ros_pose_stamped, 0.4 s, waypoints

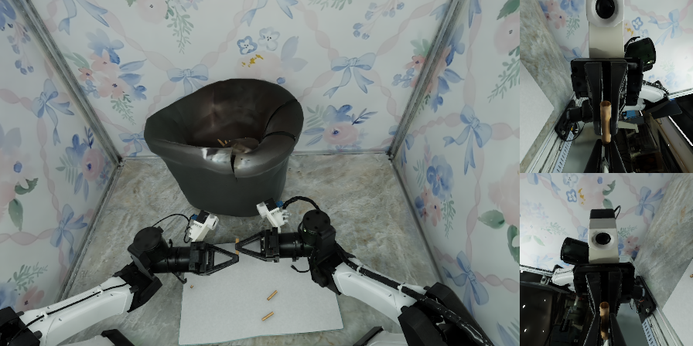R 205 -1 249, -1 100 -2, 28 -2 -96, 6. L 180 19 241, 1 -100 0, -29 -1 96, 5. Camera -115 -73 876, 66 3 -75, 0 -100 -4
right_pose: {position: {x: 0.2053, y: -0.0008, z: 0.2487}, orientation: {x: -0.707, y: -0.106, z: -0.095, w: 0.693}}
right_gripper: {position: 0.0064}
left_pose: {position: {x: 0.1802, y: 0.0186, z: 0.2411}, orientation: {x: 0.701, y: -0.101, z: 0.108, w: 0.697}}
left_gripper: {position: 0.0055}

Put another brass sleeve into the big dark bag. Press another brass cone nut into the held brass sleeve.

right_pose: {position: {x: 0.2072, y: -0.0018, z: 0.2537}, orientation: {x: -0.704, y: -0.107, z: -0.110, w: 0.693}}
right_gripper: {position: 0.0000}
left_pose: {position: {x: 0.1803, y: 0.0186, z: 0.2447}, orientation: {x: 0.700, y: -0.111, z: 0.105, w: 0.698}}
left_gripper: {position: 0.0014}
